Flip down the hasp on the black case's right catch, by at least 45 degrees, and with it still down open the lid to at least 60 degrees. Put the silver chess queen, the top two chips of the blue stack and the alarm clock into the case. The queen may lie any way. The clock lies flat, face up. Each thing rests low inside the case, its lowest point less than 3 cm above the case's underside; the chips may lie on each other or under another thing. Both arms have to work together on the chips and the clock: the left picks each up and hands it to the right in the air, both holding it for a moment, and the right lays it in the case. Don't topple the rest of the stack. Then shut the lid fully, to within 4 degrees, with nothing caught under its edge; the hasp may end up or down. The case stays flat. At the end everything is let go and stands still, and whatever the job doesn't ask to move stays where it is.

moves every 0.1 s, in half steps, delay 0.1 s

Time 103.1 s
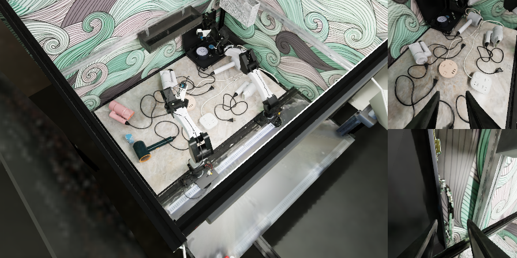C563 R518788608439464571524407473032 L490796448528567569593500463044

R494504499499500498468
R497502499500500500477
R498500501500500500492
R498500501500500500492
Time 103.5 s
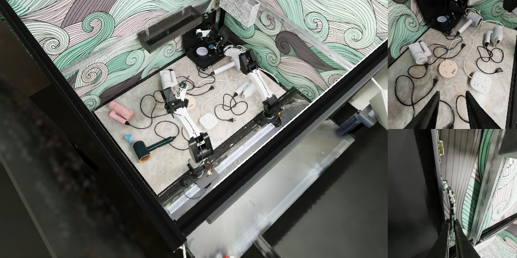C563 R517789608439464571524407473009 L490796448528567569593500463044

R500500500500500500492
R519500478488500489492
R537498455476498480492
R552500438464498469491
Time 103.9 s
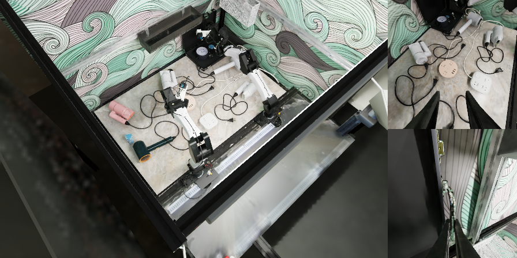C563 R520788605439467572521405476009 L490796448528567569593500463044

R556502433459498465491
R556512433458498463491
R556518433458498463491
R556526433456498465491
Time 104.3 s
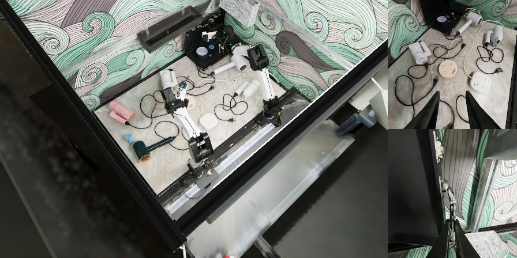C563 R528789596435494576504400495009 L490796448528567569593500463044

R557532431456498465491
R557542431455498463491
R559548430455498463491
R558558433454498461491
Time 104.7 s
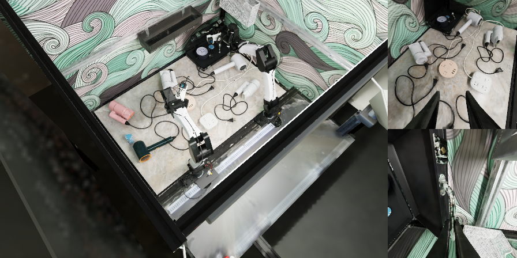C563 R535792587437519575488402515009 L490796448528567569593500463044

R558564433454498461491
R557574434454498461491
R556582437453498460491
R553590439451498461491
